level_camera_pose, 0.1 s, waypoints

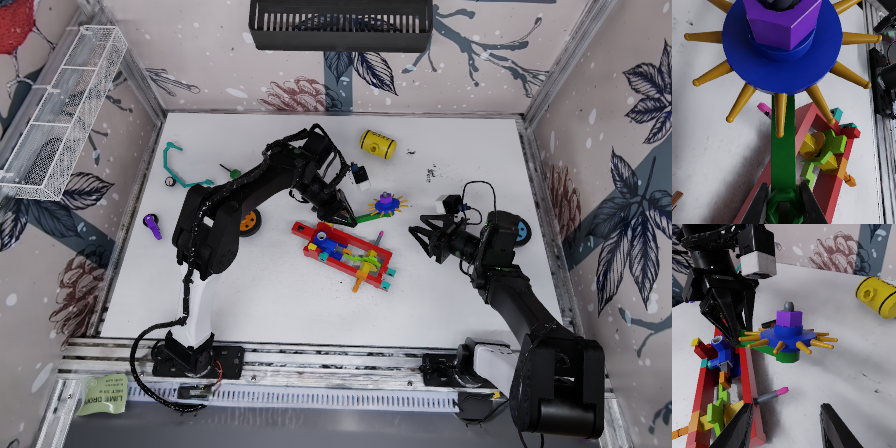R 182 769 388, -73 31 61, 67 21 71, 45. L 29 811 423, 69 65 -31, 10 -51 -85, 20. Camera 908, -1 89 45, 100 1 0
R546692347427531561567521571045 L507703356569565469510449415020

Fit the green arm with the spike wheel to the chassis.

R546692347427531561568521571046 L513699353572559465502447415000
